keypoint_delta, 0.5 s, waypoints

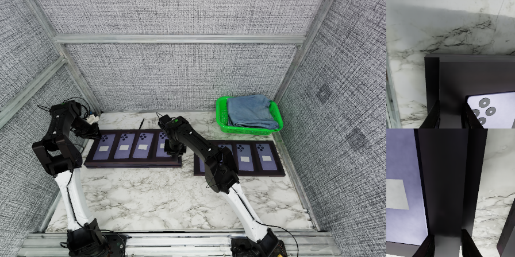R -93 732 435, -13 99 6, 99 13 1, 31. L -529 732 543, 14 98 15, 99 -15 5, 27. Camera 800, 0 77 64, 100 0 0

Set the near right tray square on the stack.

R500503498513503503491499503 L501504497489501503511498504
